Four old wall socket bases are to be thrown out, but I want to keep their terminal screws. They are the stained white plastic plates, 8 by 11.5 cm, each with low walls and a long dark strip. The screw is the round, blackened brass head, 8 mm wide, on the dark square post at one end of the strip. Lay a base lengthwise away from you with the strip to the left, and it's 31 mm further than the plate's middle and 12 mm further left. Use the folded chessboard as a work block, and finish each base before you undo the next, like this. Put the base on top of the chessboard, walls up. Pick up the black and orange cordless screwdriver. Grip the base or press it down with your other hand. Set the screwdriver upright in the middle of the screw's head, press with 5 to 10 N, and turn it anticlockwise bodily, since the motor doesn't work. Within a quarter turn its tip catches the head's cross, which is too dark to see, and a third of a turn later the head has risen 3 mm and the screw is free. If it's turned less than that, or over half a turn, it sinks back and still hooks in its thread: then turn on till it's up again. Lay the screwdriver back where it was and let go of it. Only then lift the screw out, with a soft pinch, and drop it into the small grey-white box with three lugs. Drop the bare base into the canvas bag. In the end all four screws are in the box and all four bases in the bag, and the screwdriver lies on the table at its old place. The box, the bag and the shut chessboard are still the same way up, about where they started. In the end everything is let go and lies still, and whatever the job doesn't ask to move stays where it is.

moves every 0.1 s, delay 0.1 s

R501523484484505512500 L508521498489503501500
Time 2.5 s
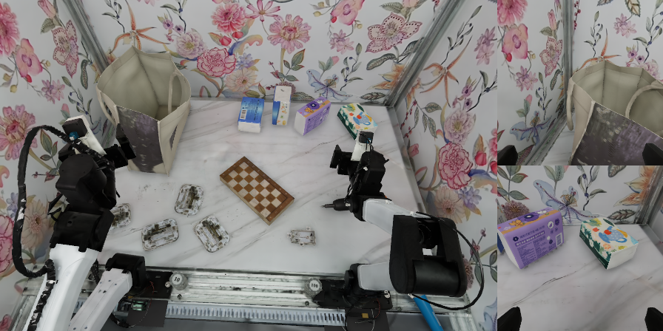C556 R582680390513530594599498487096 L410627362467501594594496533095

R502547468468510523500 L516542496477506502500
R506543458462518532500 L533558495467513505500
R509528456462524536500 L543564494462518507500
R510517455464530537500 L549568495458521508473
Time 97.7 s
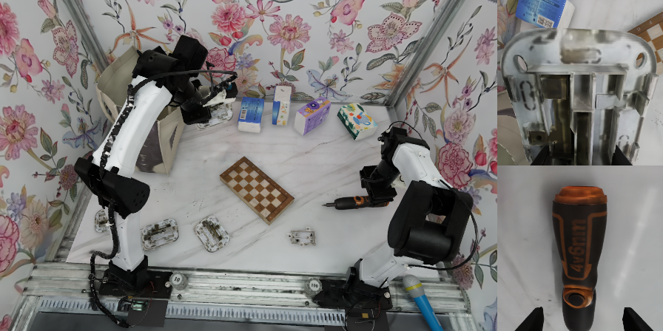C556 R593698356498600501511501401062 L464642394517587546542536417042

L434429541527450466490
L432428543530451464490
L430432543532452463490
L427438541533454462490
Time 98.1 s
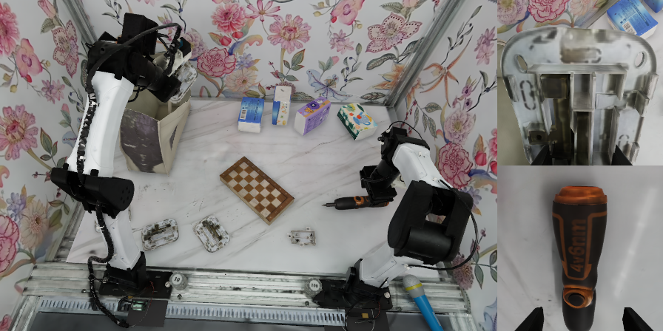C556 R593698356498600501511501401062 L441628407509572569585530457042

L428464537526459467490
L431483535520464472490
L452507533510475480490
L472524533502485487490
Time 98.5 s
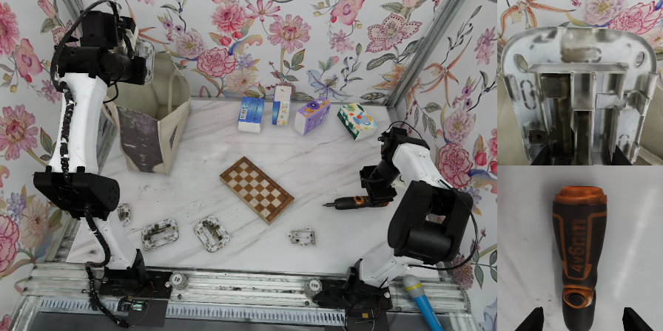C556 R593698356498600501511501401062 L418627416496564577600508499042

L488530531499493492490
L496530527497497495490
L497510517502498497490
L498493510506498498490
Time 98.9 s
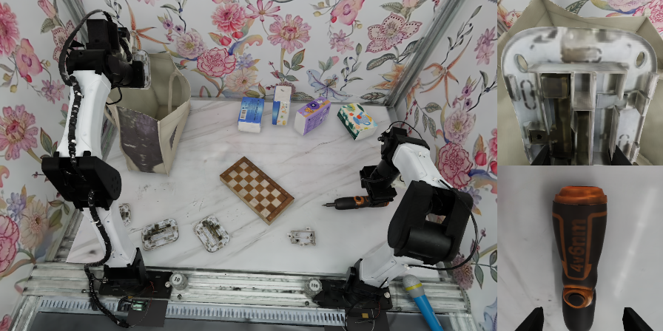C556 R593698356498600501511501401062 L416641423495572570600503504042

L498484507508498498527
L498483507508499499527
L498484507508499499525
L498483507508499499500
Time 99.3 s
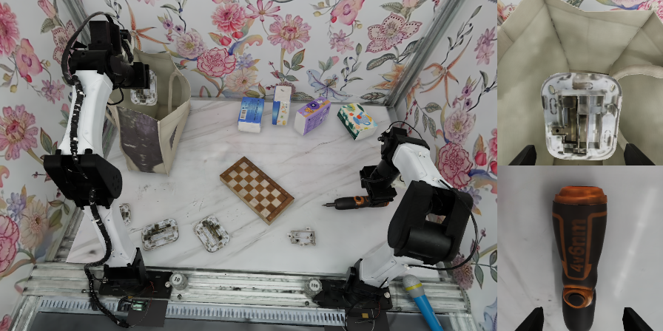C556 R593698356498600501511501401062 L416641423495571570600502504068

L498485506507499499500
L499487504505500500500
L499490501504500500500
L499492500
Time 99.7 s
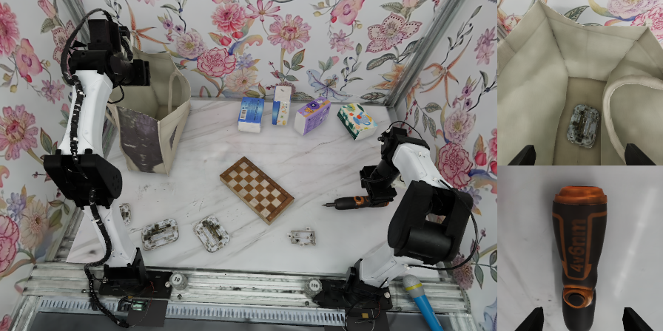C556 R593698356498600501511501401062 L416639425496568573600501505068

L499493499
L499495497
L499497497
L499498497
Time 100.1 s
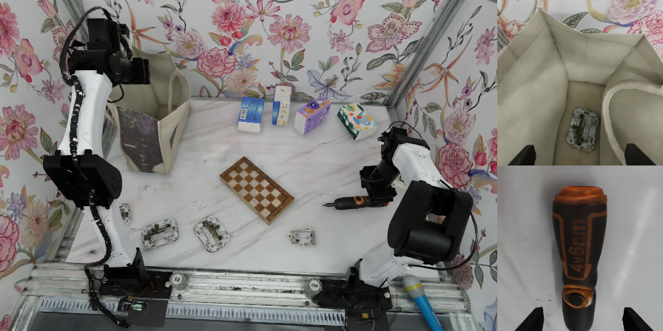C556 R593698356498600501511501401062 L416638425496567574600501505068

hold
L499502499
L499504500
L499504500
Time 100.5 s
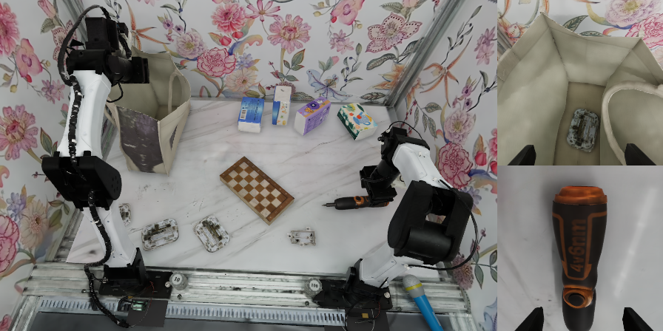C556 R593698356498600501511501401062 L416637425496566575600501505068

L500504500
L500504500
L500504500
L500503500
L507507483493508505500
L514511466487516511500
L525505442483526516500
L534495425483534519500
L541490415485540520500
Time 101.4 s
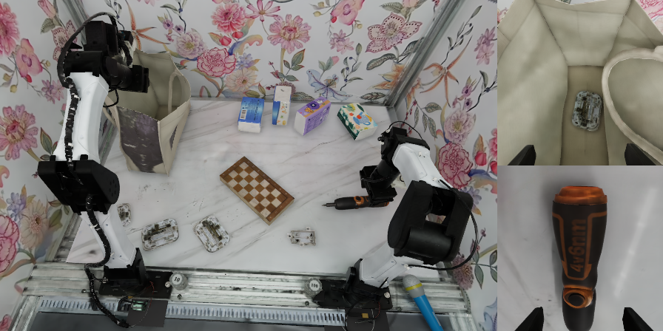C556 R593698356498600501511501401062 L419638413499574567598512488068

L546493410485545521500
L546504412484549522500
L546513416484551522500
L546527422484554522500
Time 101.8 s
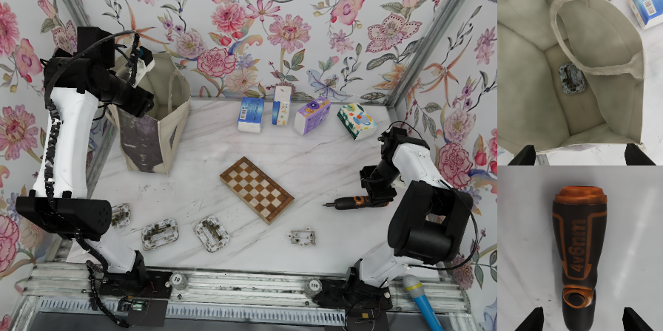C556 R593698356498600501511501401062 L432633386511581558579528446068

L545534425485556522500
L545543431487559522500
L544548437490560521500
L543558446491560520500
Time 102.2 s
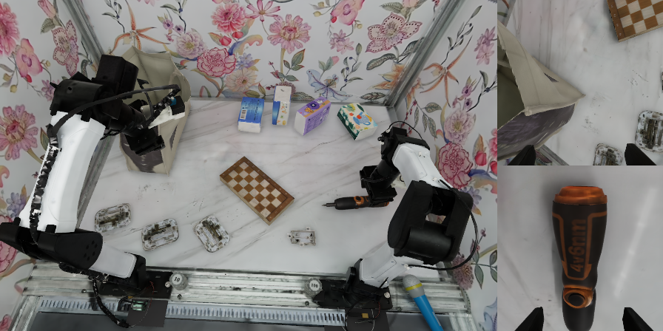C556 R593698356498600501511501401062 L446644362520590538530531410068

L541563454493559518500
L539569466495556517500
L538573474497553516500
L535577482499549515500
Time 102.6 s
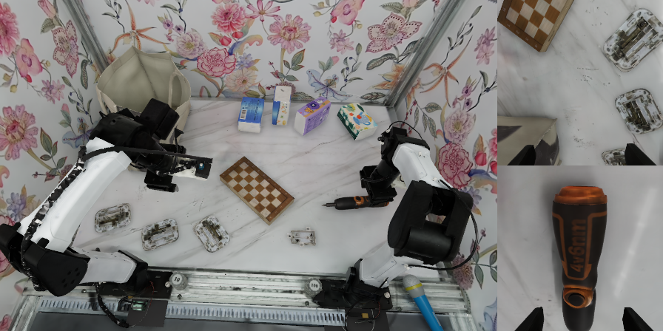C556 R593698356498600501511501401062 L457664347520596518477523405068

L533579487500545514500
L527581488497540514500
L522582488495535514500
L514566489495527512500
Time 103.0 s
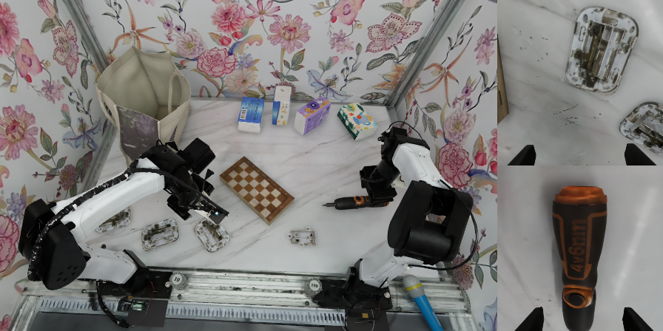C556 R593698356498600501511501401062 L466694338510599504432510428068

L508550490495520510500
L505526495498512506500
L501513497498507504500
L498507496498505504500
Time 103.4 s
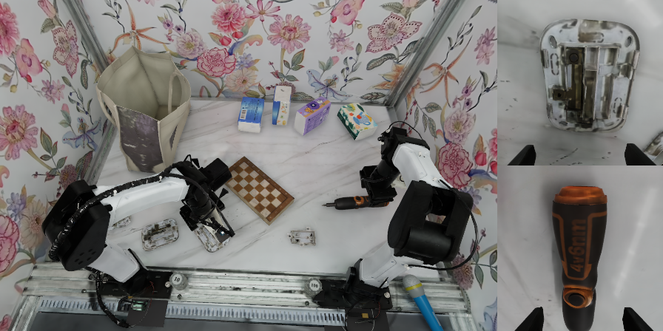C556 R593698356498600501511501401062 L469704336505600502422505438068

L496506494497504504500
L495506493496503505500
L494506492496503505500
L494505492496502505500
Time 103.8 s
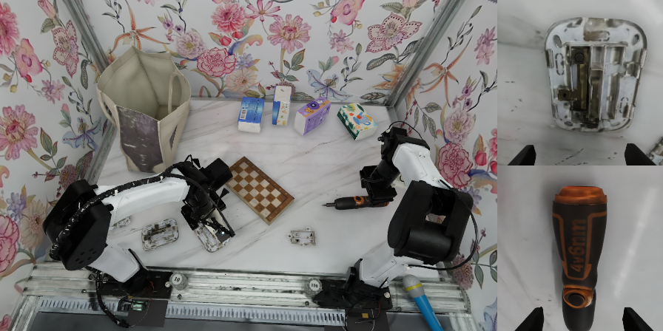C556 R593698356498600501511501401062 L469705337504600502420505440068

L495503493497502504500
L496502495498501503500
L497501496
L498500498
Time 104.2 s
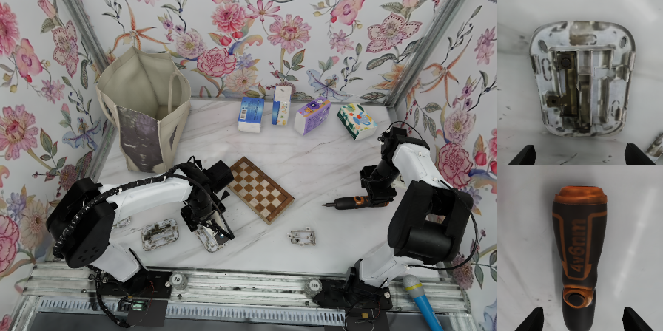C556 R593698356498600501511501401062 L468706335501600500419501441068

hold
hold
hold
hold
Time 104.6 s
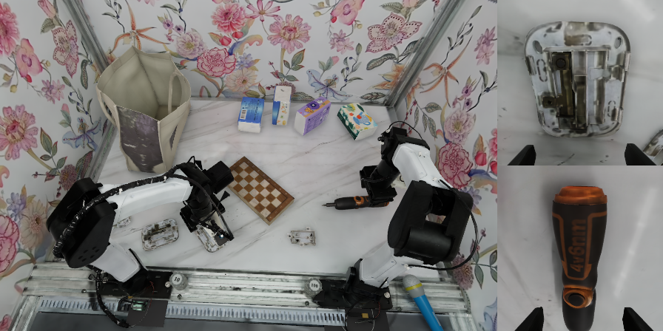C556 R593698356498600501511501401062 L468706335500600499419500441068

L503507501501498498500
L504513501501497498500
L505517501501497498500
L506516503501497498500
L506514504502498497500
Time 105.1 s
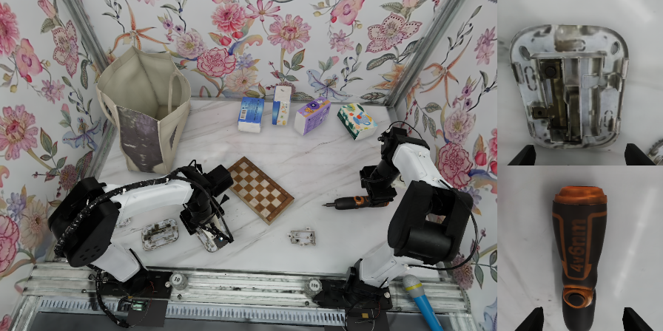C556 R593698356498600501511501401062 L467710334499600498419499441068

L506512504502498497500
L505510504502498497500
L506508505502498498500
L506508504501498498500
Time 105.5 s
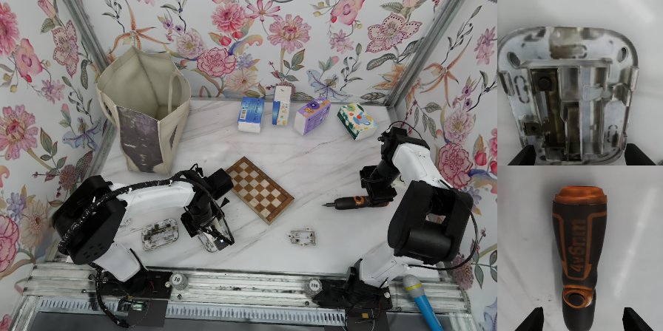C556 R593698356498600501511501401062 L467713334500600499420499440068

L505508504501498498500
L504508503
L504507503
L504507503
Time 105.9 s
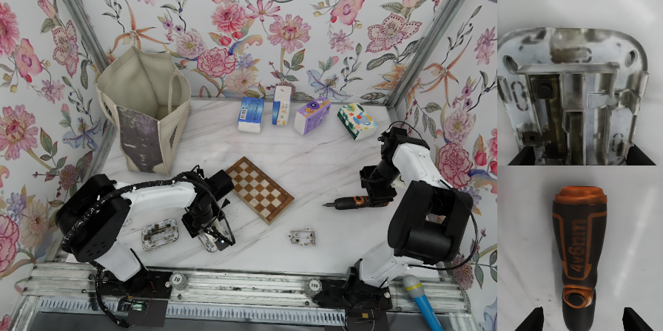C556 R593698356498600501511501401062 L467715334500600499420499440068

L503508502
L503508502
L503508502
L503508502500498499460
L503508502500498499460
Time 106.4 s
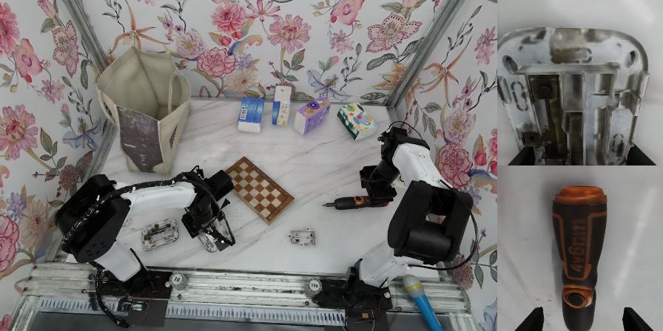C556 R593698356498600501511501401062 L468715334501600500420501440050

L500507499499498500460
L499504498499498500460
L495503494497498502460
L490503489495498504460
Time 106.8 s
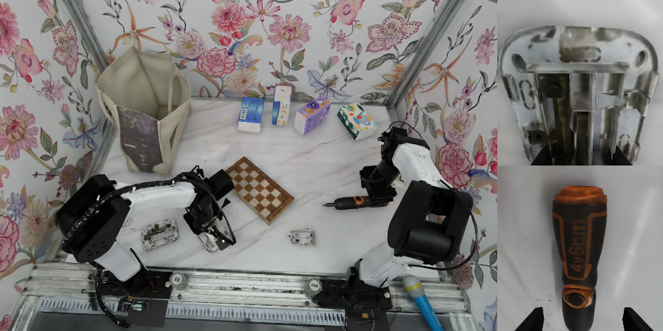C556 R593698356498600501511501401062 L468715335501600500420501440042

L491490490495498504490
L491477490495498504490
L495466494497499502490
L505456504502499497490
L508463507504499495490
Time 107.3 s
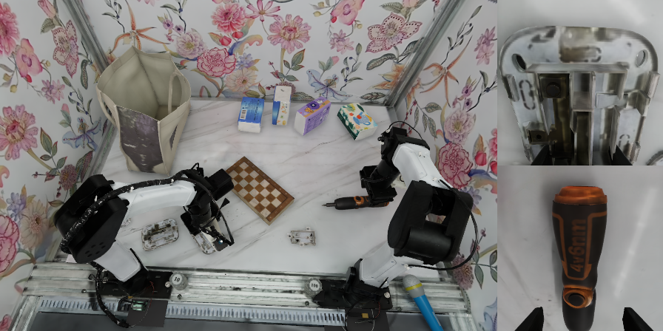C556 R593698356498600501511501401062 L466711332497600496420495440042

L505475505503499496490
L501487500
L501490500
L502490502
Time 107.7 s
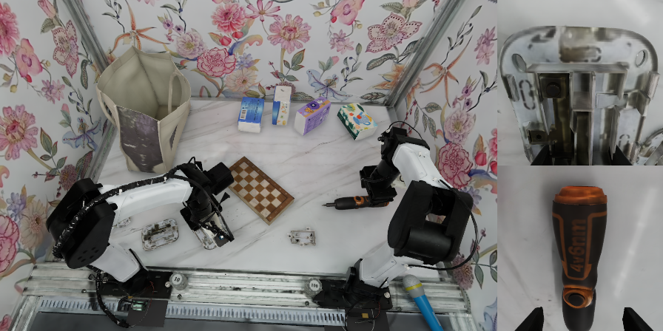C556 R593698356498600501511501401062 L467706333499600498420498440042

L503490502502499498490
L504490503502499497490
L504492503502499497490
L503495502
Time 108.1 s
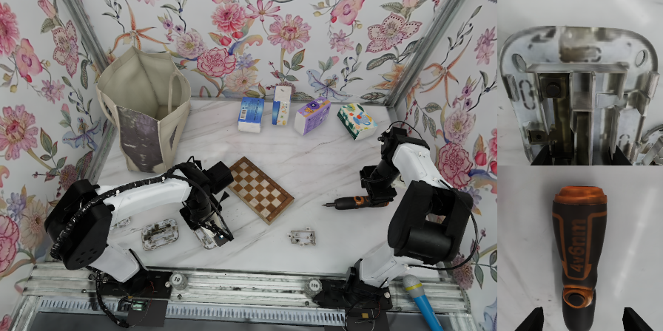C556 R593698356498600501511501401062 L468704334500600499420500440042

hold
hold
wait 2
L505496507498495500490
L510491514497490500490
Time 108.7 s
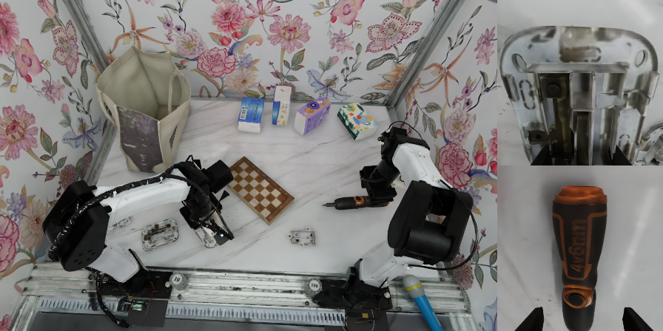C556 R593698356498600501511501401062 L468703334501600500421501439042

L523486533497485500490
L530485546496480500490
L537488555496478502490
L539492557496478504490
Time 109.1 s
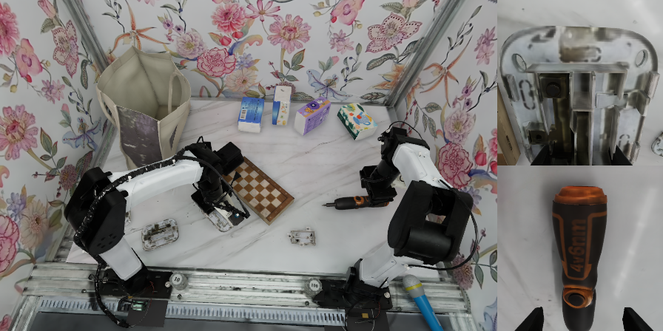C556 R593698356498600501511501401062 L478697346504600500430503429042

L548501561498481502490
L555509566501483501490
L538525547500487502490
L519538525498491504490
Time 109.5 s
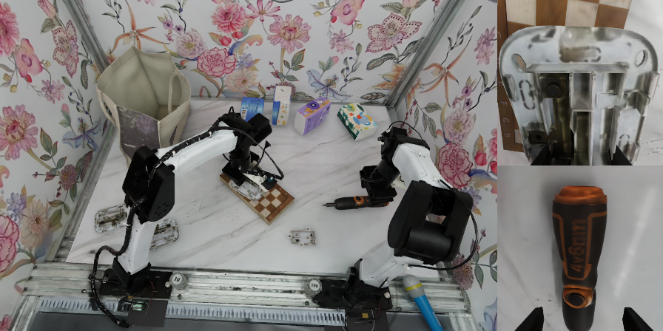C556 R593698356498600501511501401062 L501695371508600504445508417042

L498539502495495506490
L496532499497497505490
L496526500498499504490
L498524502499499503490
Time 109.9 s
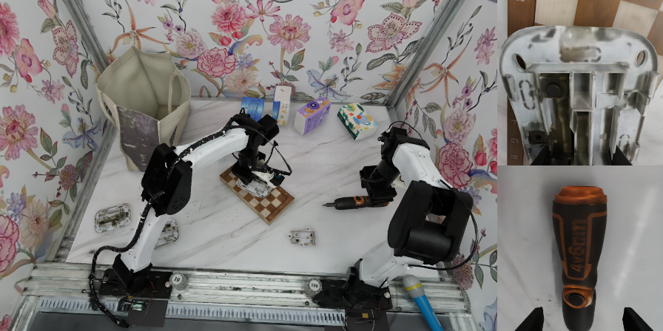C556 R593698356498600501511501401062 L501701371504600501448503414042

L497524501499500503490
L495525499498500504490
L496521499498500504527
L498514502500500503527
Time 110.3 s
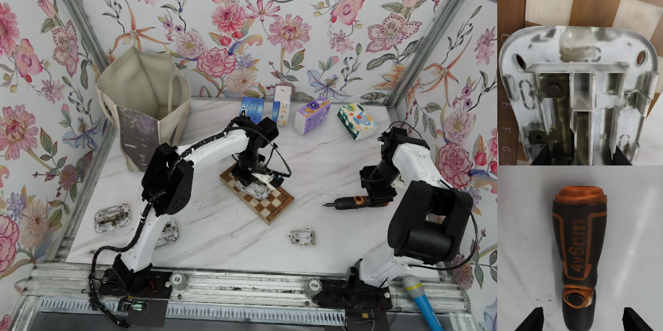C556 R593698356498600501511501401062 L501703371504600500449502414043

L498512502500500502525
L498513502
L498513502
L499513502
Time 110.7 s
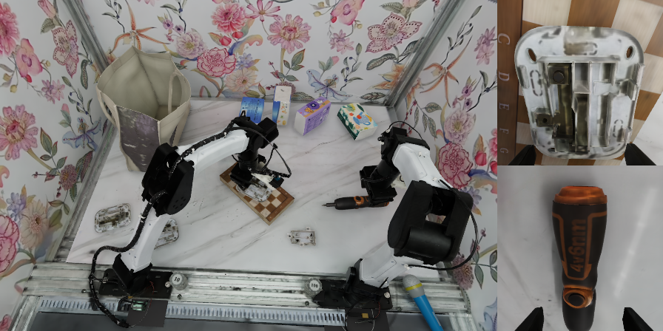C556 R593698356498600501511501401062 L501704371503600500449502414068

L498513502
L498513502
L498513501
L497511501499500503500
L497508500
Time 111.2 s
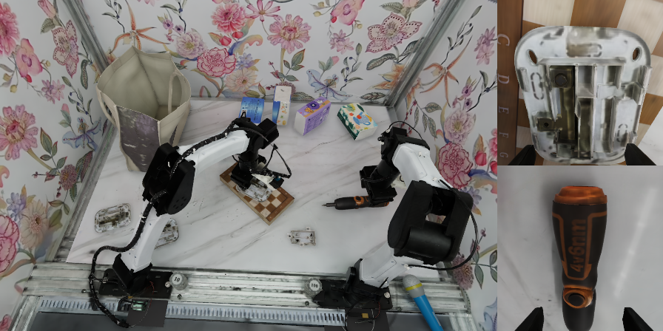C556 R593698356498600501511501401062 L501706371503600500449501414068

L498503500
hold
hold
hold
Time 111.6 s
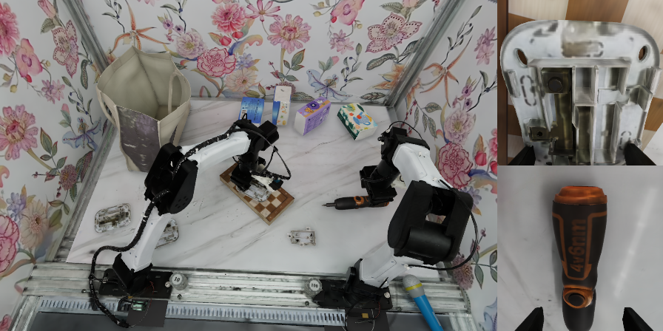C556 R593698356498600501511501401062 L500707371501600500449500414068

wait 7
R504509506501501499494 L503484489494503497500
R507517512503501499494 L506469478489505494500
R507525512503501499500 L517456484483507479500
R505531508 L525451493479508464500
R503531505 L519462501474507451500
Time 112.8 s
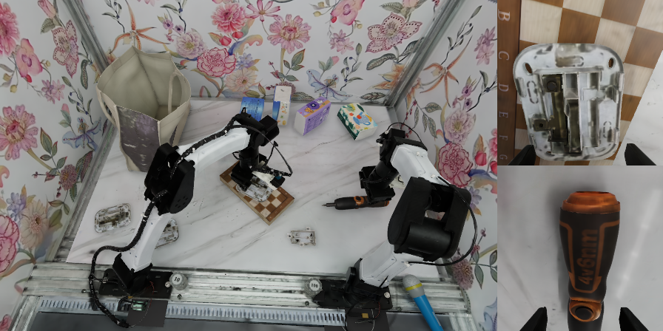C556 R594702357499600502511503401056 L503700368510599491446498416068

R503530505 L512478503470506444500
R502528503500501500500 L504495499470503442500
R501526500499501500500 L504502497472501441500
R501518500 L505508495478498450500
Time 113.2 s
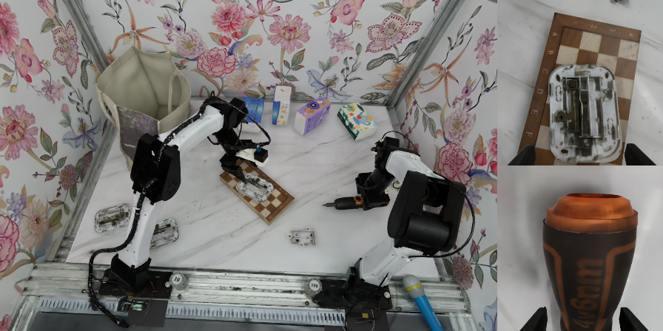C556 R594712357498600501511501401056 L501695370557573462447496415068

R501511500 L505508497483496458500
R502505502 L507500498491497471500
R502504501 L509493501497499480500
R501504499 L510489502500500487500
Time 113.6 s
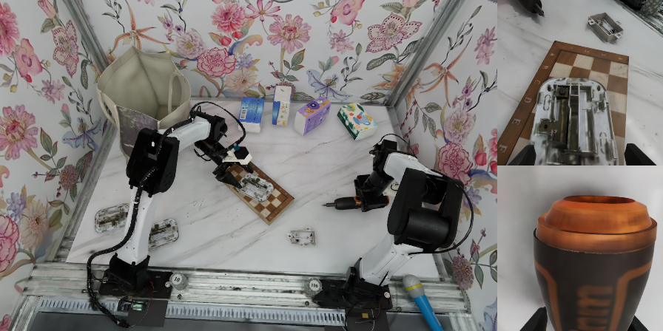C556 R594714358499600502511502401056 L500699369574549455450496413068

R501503498 L507491502500500490500
R501502499 L506494501500500493500
L505495501500500494500
R500500500499500500460 L504497502500500496500
